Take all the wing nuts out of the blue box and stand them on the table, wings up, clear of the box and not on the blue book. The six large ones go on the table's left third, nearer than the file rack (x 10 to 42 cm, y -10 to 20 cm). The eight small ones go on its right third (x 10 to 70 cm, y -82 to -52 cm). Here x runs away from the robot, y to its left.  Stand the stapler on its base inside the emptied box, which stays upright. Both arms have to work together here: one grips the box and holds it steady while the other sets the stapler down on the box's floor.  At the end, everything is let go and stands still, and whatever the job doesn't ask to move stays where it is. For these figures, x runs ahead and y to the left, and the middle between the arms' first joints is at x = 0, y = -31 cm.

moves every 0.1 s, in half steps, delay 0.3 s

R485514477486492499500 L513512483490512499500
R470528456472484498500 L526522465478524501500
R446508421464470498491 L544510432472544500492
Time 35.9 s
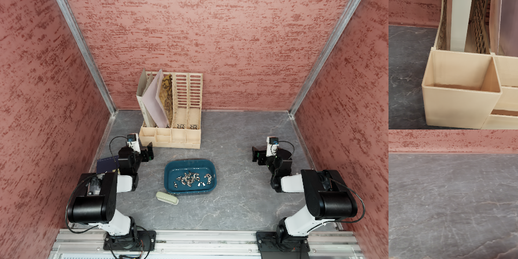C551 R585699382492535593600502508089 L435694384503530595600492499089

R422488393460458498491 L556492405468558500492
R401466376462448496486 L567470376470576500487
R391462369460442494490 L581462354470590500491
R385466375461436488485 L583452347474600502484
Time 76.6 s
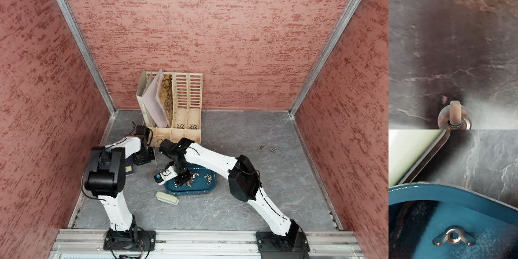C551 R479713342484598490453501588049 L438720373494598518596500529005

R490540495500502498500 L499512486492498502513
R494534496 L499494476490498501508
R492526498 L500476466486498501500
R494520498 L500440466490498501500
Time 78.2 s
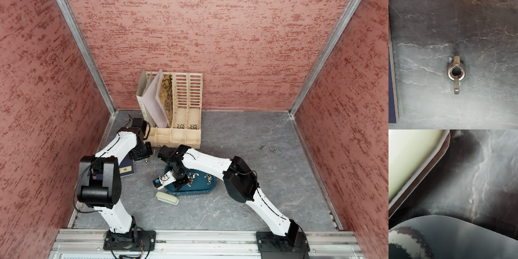C551 R477721341484598490454501589037 L438704370495598518596500529018

R500494504502500500495
R500494504502500500507 L498504502
R498494504
R498494502
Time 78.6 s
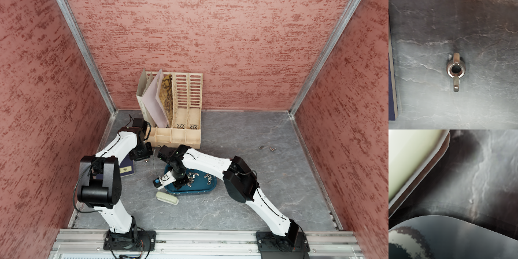C551 R477721341484598490454501589036 L438704369494598518596500530018

R498494500
hold
hold
hold
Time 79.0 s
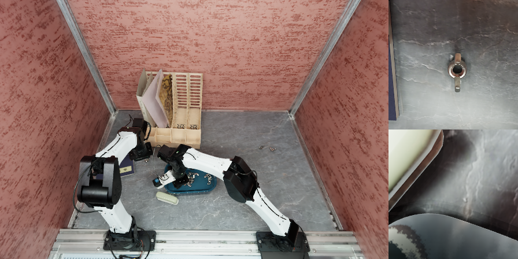C551 R477720342484598492454500589036 L438704369494598518595501530018

hold
hold
hold
R506486494496500498500
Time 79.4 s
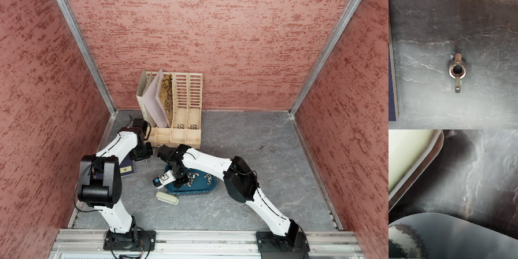C551 R477720342484598492454500589036 L438705369494598517595501530018

R513474491496500496500
R519456487494500494500
R525446485492498492500
R522408495496498496500 L500500500
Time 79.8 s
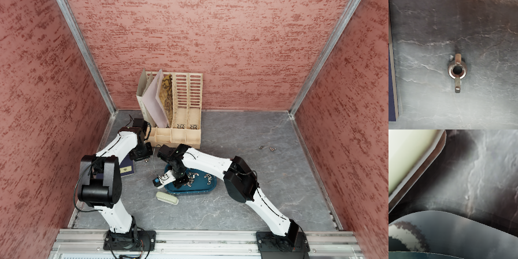C551 R477720342484598491454501589036 L438705369494598517595501530018

R520380505498498500500 L498500498498500500500
R552388533502504506500 L507496490498500502516
R591412557502510506500 L513492483496500504516
R644454574498518500500 L534484466494504508508
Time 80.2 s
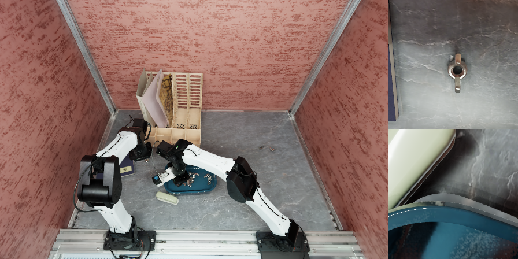C551 R478709341486599490454502589036 L438705369494598517595501530018

R655458589502520504500 L551474453493508510500
R651464585506520506500 L572462440495512512500
R642470580507516510500 L582450431497514514500
R638484576506514508500 L588448427499514516500
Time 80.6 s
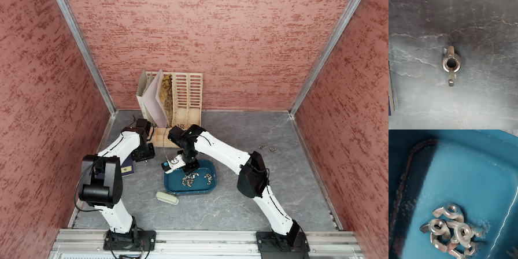C551 R489699348485598491459502591036 L440705368492598516596503528033

R642492576506514506500 L588452427499514518500
R644500578506516506500 L586460429501514518500
R644502574506516506500 L582464429501514518500
R642504574506516506500 L582470429501514518500
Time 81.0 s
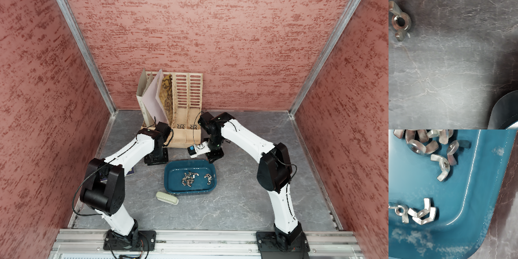C551 R516696362484599493474503597036 L456700360488598515598509515033

R640508574506516506500 L584478433501514518500
R638520574506516506500 L582494441501514516500
R638536578506516504500 L577506446501514516500
R624560581506514504500 L548524467501510512500
